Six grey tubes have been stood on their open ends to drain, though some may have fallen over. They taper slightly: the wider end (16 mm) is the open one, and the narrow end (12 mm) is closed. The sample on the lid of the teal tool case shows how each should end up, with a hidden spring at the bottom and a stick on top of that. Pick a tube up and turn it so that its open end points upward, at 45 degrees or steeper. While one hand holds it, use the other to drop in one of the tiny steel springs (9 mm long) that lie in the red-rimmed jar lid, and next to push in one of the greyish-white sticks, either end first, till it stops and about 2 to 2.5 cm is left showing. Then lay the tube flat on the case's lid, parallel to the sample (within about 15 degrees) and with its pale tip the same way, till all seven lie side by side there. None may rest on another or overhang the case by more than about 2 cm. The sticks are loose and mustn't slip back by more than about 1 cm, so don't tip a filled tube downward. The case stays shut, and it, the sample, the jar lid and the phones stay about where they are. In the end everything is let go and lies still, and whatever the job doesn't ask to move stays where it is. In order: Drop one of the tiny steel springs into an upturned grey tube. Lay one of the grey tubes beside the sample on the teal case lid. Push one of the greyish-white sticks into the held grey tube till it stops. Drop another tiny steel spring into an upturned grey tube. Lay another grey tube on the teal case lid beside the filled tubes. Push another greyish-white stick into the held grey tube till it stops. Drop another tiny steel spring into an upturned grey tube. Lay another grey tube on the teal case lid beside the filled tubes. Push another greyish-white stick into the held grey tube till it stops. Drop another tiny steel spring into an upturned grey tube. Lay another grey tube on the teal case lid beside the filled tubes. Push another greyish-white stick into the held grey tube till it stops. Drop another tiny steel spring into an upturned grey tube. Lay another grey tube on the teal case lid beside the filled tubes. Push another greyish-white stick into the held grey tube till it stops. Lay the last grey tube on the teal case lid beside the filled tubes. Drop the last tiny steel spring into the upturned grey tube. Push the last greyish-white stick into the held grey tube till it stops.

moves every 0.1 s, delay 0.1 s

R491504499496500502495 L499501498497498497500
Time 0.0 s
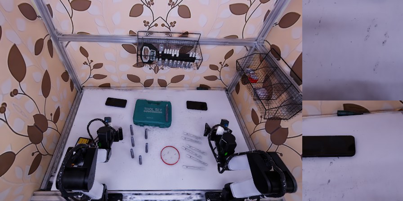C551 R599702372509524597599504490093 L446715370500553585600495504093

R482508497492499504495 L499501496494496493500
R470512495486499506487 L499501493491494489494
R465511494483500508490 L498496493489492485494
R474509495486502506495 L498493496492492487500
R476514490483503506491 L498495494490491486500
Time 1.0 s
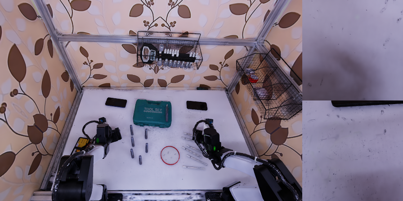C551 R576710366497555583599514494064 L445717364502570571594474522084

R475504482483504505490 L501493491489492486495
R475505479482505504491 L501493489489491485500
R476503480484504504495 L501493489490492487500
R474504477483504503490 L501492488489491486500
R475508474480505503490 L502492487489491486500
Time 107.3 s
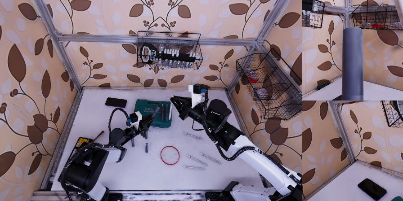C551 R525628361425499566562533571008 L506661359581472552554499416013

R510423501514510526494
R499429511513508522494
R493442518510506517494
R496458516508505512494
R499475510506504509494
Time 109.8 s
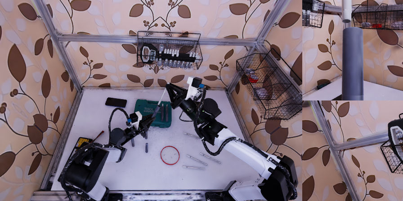C551 R520618371435474571560539569008 L506661359581473552554499416013

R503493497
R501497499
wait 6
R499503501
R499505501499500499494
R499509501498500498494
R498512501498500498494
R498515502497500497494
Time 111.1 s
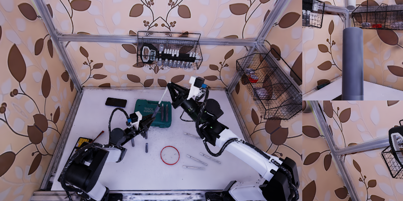C551 R521616370436472571560539570008 L506661359581472552554499416013

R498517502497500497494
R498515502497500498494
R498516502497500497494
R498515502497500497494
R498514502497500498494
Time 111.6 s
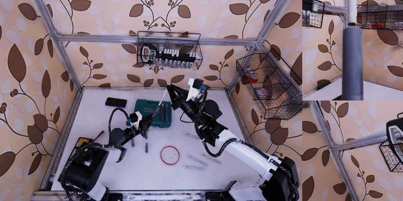C551 R521619370435474572561540569008 L506661359581472552554499416013

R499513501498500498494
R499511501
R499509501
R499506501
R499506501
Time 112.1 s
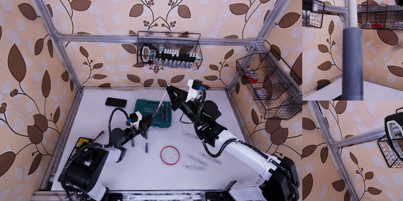C551 R521621370435476572561540568008 L506661359581472552554499416013

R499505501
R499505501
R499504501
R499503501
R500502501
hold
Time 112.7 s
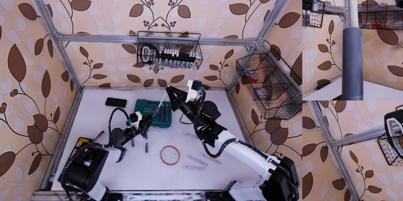C551 R520622370435476572561541568008 L506661359581473552554499416013

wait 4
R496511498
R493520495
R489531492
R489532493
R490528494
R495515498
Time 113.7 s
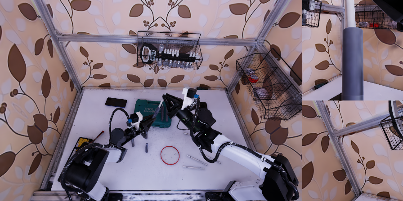C551 R517632367433478571561539569008 L506661358581473551553499415013

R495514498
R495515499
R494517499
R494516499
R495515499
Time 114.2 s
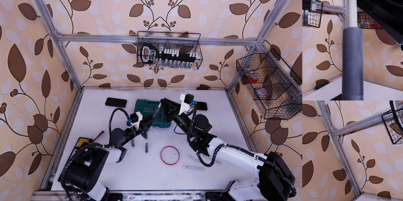C551 R515637365434476571561539569008 L506661358581473552554499416013

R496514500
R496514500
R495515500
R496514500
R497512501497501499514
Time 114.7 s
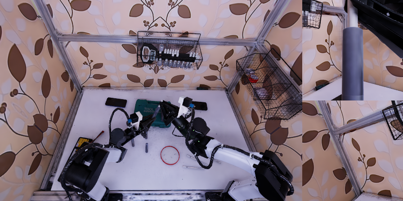C551 R514640364435475571561539569008 L506661358581472552554499416013

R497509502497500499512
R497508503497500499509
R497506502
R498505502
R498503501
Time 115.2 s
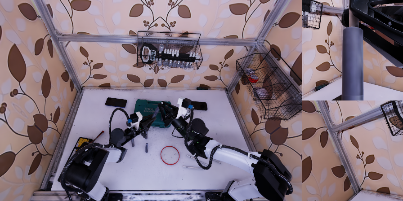C551 R514642364435476572561539569019 L506660358581472551553499416013

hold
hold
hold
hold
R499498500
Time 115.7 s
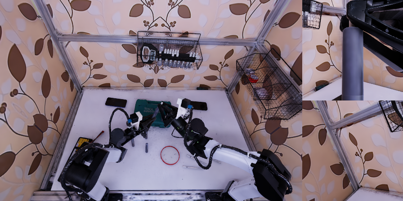C551 R513643364435478572562540568019 L506660358581472551553499416013

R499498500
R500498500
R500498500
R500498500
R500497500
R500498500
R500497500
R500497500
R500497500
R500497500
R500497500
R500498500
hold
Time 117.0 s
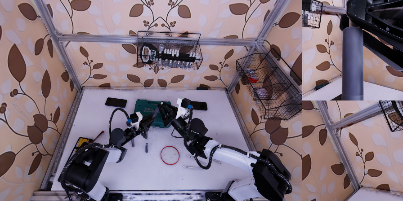C551 R513643364435478572561540568019 L506661358581472552553499416013

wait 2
R506498495501500500508 L499506501499499501490
R512496491501500500508 L498512502498498501490
R518496487495502499508 L502519513492494504490
R523496483489504497500 L506525523487490507490
R523503484482506495500 L510529531482487510490
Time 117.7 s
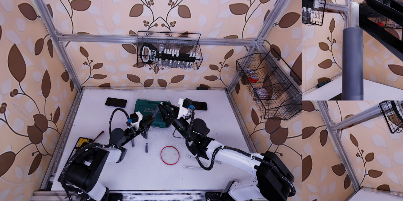C551 R514642363435478572561540568027 L506662359580473553555498416013

R520516487476507493500 L513527534481486511490
R519532492471508491500 L512525533481485512490
R521541493469508490500 L510525532481484513490
R524548490468507490500 L508525530480484513490
R525551486468507490500 L507525528480484513490
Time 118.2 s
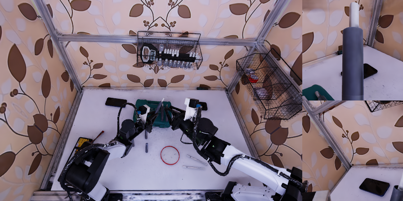C551 R522643357439502579568552551029 L510672372571499571570487430013

R521553484469506491500 L506526526480485514490
R518555483470506492500 L506528524480485514490
R513542487478505494500 L503526517484489511490
R510541487478505495496 L503531515482488511490
R507540487478505495500 L503533515481487511490
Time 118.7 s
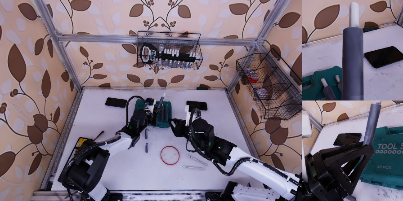C551 R528661352445535576576558528029 L512676381556523579583485446013

R505531490482504496500 L505524512486490508490
R504537490480505495500 L505523512485490509490
R503541488478505495500 L504526512483488510490
R501546485475506494500 L506527516481486512490
R500548482473506493500 L505529514480485513490
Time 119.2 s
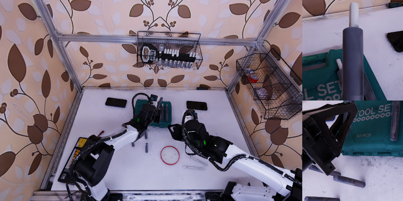C551 R528672349451553569580559512026 L513682386543541580590486459013

R501548480472507493500 L501534510479484514490
R502546478472508493500 L499537508478483515490
R504545476472509492495 L497538505478483515490
R504544473472509491495 L496538504479483515490
R506531478479507493500 L494531498484488512490
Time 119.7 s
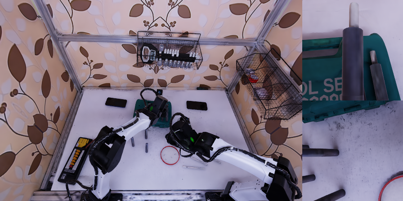C551 R527690343463579549586550485023 L517689394521564574598492480013

R507528478481507494500 L493532495488491510490
R507524479483507494500 L493532492491493508490
R505524480484507493500 L498529496493495506490
R505521483486505494500 L501523498495496504490
R507514487491504495500 L503519499497498502490
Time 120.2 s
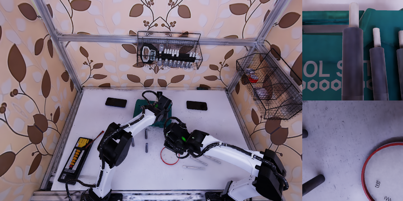C551 R526698338471589535587540470022 L514697394508574567599499490013

R508507491494502497500 L504516500
R507504494496501497500 L504516500
R506503495497501498500 L504519500
R506503495498501497500 L504522500
R507504496498501497500 L503524499
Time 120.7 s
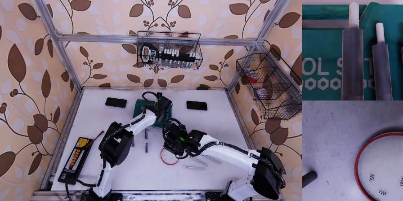C551 R526701335474592530587536466022 L514700394506575566600499491013

R506503496498500497500 L503524499
R505503497 L503521499
R503502498 L503517500
R502501499 L504514499
L503513499
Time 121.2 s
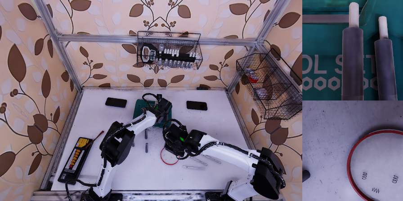C551 R528702334476593529587534465022 L514704394506576565600499491013

L503514499
L502513498
L501509498
L501503499
L501498501
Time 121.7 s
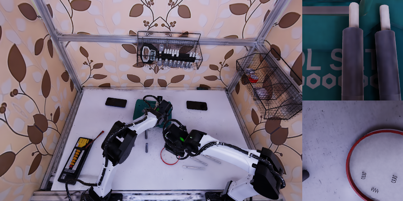C551 R528702334476593529587533465022 L515708393505576564600500491013

L500497501
L500498501
hold
L500498500
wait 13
L500500500500500500514
L500501500500500500509
R499505497497502499500 L500493500500500500507
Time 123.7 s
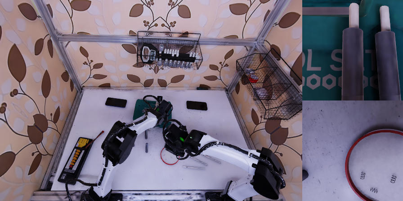C551 R528702334476593528588533465021 L515707393505576565600500492014

R499510494494503498500 L500484500
R499518487489506495500 L494471499498498498500
R499526481484507493500 L488459498496496496500
R497527478482508493500 L474465495492491492500
R496522478482508494500 L462475491487487488500
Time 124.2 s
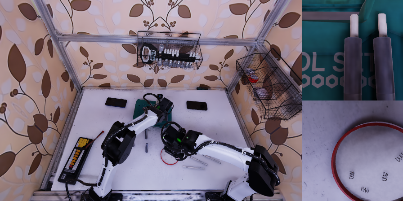C551 R529706332481595523588527460021 L515704393504577564600501493022

R496512485487506497500 L452488489483484486506
R496504489492504499500 L451497486481484484506
R497500493495503499500 L456501482480484483506
R497499495496502500500 L460502478479485482500
R497499495496501500500 L463503475479485482500
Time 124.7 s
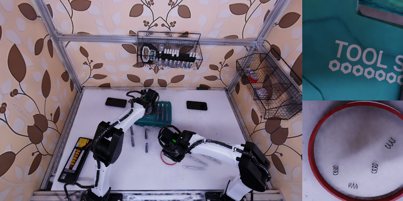C551 R528712328487598513586518452021 L496698393506585552597484516028

R496499496497501500500 L464505473479485482500
R497499497 L466505471479484482505
R498501497 L469504471480484482505
R500501498 L472504470480483482506
L475504470481483481500
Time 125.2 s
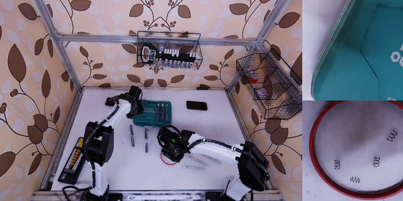C551 R527712327487599511585517451021 L481700387514592536587471541034

L478505468481483481500
L481505467481483481500
L485504466481483481505
L488503466481483481505
L489503465481482480505
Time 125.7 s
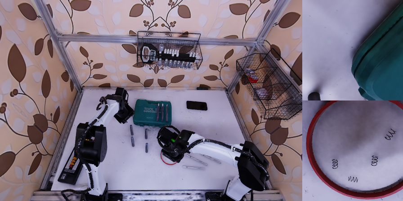C551 R528712327487599510585516451021 L470703379525594522568467565039

L491502464481482480500
L493502463482481480500
L495500464482481480500
L498499463482482479505
L500498464483482479505
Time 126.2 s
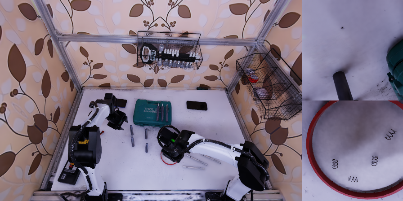C551 R528712327487599510585516451021 L464706369539591513544469584043

L503497463482482478500
L505495463482481478500
L507493465482481478500
L508492466482482478500
L508491475486487482500
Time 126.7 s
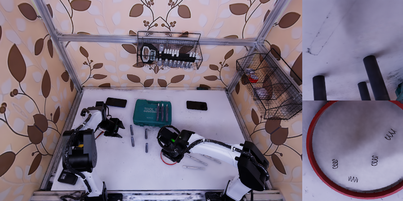C551 R528712327487599510585516451021 L463708358555583509518478596046

L508490477487488483500
L508490478488489484500
L508490476487489484500
L507490480489490486500
L508490481489491487500
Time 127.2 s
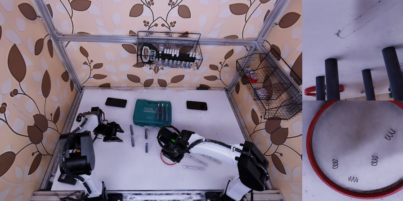C551 R528712327487599510585516451021 L463708352564576508503487599046

L507490481489491487500
L507490481489491487500
L506490481489491487500
L506491483491493488500
L506491486492495490500
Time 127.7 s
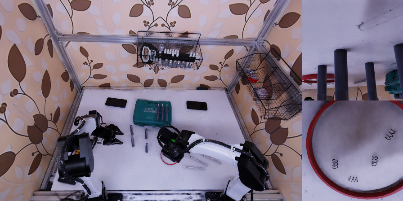C551 R528712327487599510585516451021 L464707349569572509494493600046

L506491488493496492500
L506491489494497493500
L506492489494497493500
L506492489494498493500
L505494490494498494500
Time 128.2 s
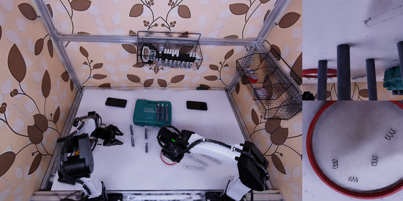C551 R528712327487599510585516451021 L464706348572569509491496599046

L504496493496499496500
L502498496497499498500
L501499498
hold
hold
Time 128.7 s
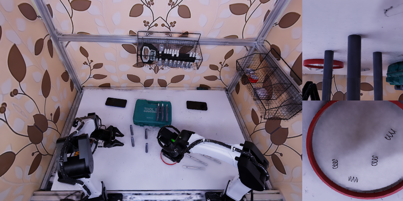C551 R528712327487599510585516451021 L466705346575566507489501599046

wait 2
R508511506497500497500 L505502502
R514520511495500494500 L510504502
R514521510495499494500 L510504502
R512522507495498494500 L515506505
R508518501495497495500 L518506507503501500500
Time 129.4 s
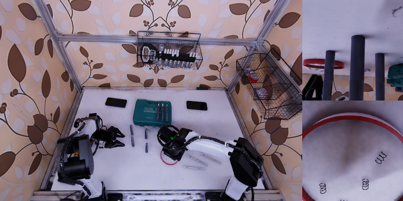C551 R530716329492599507585510449021 L467705345575566507488503599046

R505516499496497496500 L517506507504501500500
R504510499497498498500 L516504508504500500500
R502504500 L514502509504499500500
L514502509504500500500
L511501508503500500500
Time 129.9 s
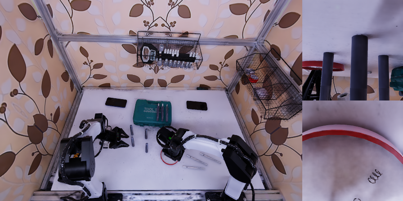C551 R532721330497600503587504450021 L473708345575566507489503599046

L509501507
R502501500 L509502506
L511502505
R501501498 L512502505503501500500
R500501498 L510501506503501500500
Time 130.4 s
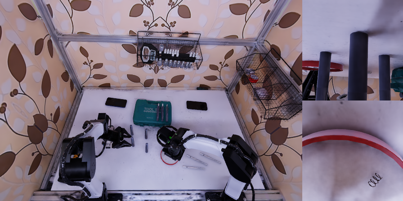C551 R533721330497600503587504451021 L476708346575566507488503599046

R500501497 L507500506504500501500
R500501498 L504500506504500501500
R501501498 L503501505503501501500
R501501499 L502501505503501501500
L502502505503501501500
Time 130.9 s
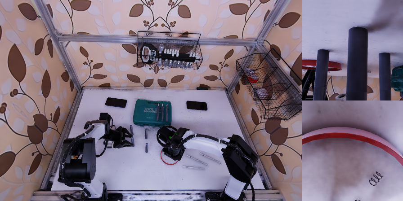C551 R532721330496600503587505451021 L478708347575566508488502599046

L502502504
L501502503
L500502502
L499502500
L499502500
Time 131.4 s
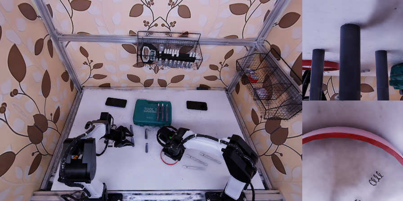C551 R532721330496600503587504451021 L479708348575566509488499599046

L499502499
hold
hold
R501502499499500499500
R501505498
R502508498498500497500
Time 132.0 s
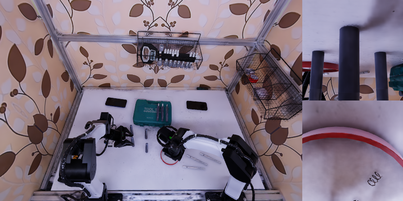C551 R533722330497600502587504451021 L478708348574566509488499599046

R503510498498500497500
R502509498498500497500
R501505499
R501502500
hold
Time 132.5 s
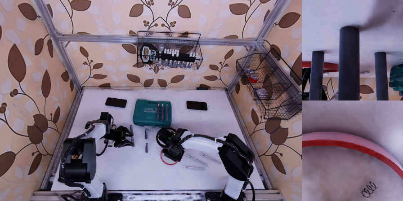C551 R533725329499600500587500451021 L478708348574566509488499599046

hold
R500500500500500499479 L500500500499500500460
R500500500500500499479 L500501500499500500460
R501500500500500499493 L500500500499500500474
L500500500500500500488
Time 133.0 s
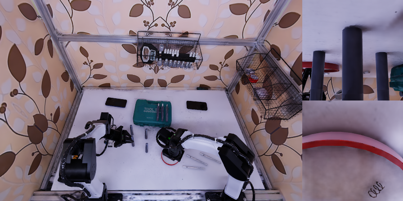C551 R533725329499600500587501451003 L478708348574566509488500599013

L500500500500500500488
L500500501500500500488
R501494500 L500491500
R501488500 L500483500
R500480502502499501498 L503477501506503501490
R497472506504497503498 L506472504514505502490
R495468511509494507498 L509470505522508504490
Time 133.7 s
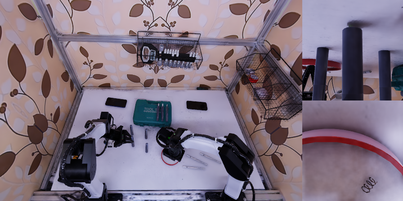C551 R534724329501600499587498451003 L478707347574567507488502599013

R493463514513491510498 L510471506527510504490
R491461517515490512498 L510474507529510505490
R491465517516489512498 L509478507530510505490
R492469517516489511498 L509480507530510506490
R493471517517488511498 L509479510531510505490
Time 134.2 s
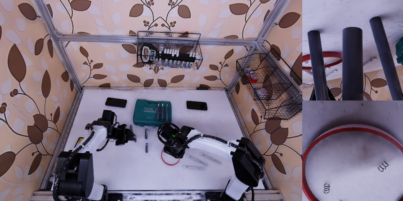C551 R532714332492599509591511461003 L483699346572568516501476597013

R492469518517488512498 L510477511532510505490
R490467520518488513498 L510477512533510505490
R489465520518488514498 L509476512533510506490
R489465519519488514498 L509475514534509506490
R489464518519488514498 L507475515535509505490
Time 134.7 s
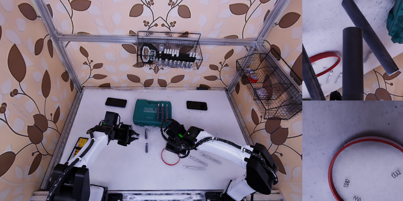C551 R531706335480596521594525476003 L487694347570566527516449585013

R487463518519488514498 L507475516535509505490
R486462518519488514498 L505474517536508505490
R486462517519488515498 L506472518536508505490
R486461516519488515498 L505471518537508506490
R485460515519487515498 L505470520538508506490
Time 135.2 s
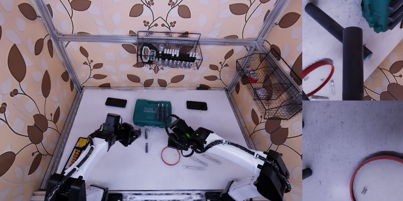C551 R530698340467589532593537493003 L489690349569562539528428563013

R484458515519487516498 L505470519538508506490
R484457514520487516498 L505469519538508505490
R484456513520487516498 L505467519539507505490
R484454512520486516498 L505465519540507505490
R484453512521486517498 L506463518540507505490
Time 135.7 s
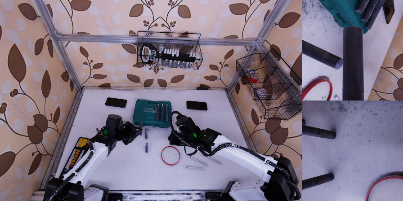C551 R528690343453579540588547512003 L490687353568553550540416536013

R485453511521486517498 L506462517541507505490
R485452510521486517498 L507461516541507505490
R484450509522486517498 L507460515542506505490
R484449508522486517498 L508458514542506504490
R485448507523486517498 L508457513542506504490
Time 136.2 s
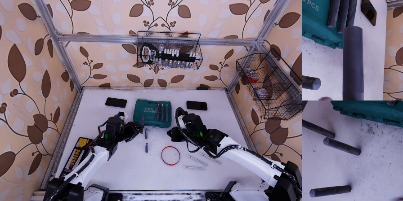C551 R526681347439566544579553530003 L492684356569542559549413504013

R486447506523486517498 L508457512542506504490
R487446506523486517498 L509457511543505504490
R488445504524486517498 L509459510542505504490
R488445503524486517498 L509461508542504504490
R489445501524486517498 L509459507542504504490
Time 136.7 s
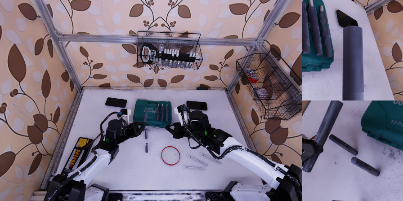C551 R523673350427551545568555548003 L495679359572525564554421470013

R489444500525486517498 L509458505542504504490
R491443499525486516498 L509457504542504503490
R492442497525486516498 L509457501542503503490
R493441496526486516498 L509459499542503503490
R493441495526485516498 L510458497543503503490
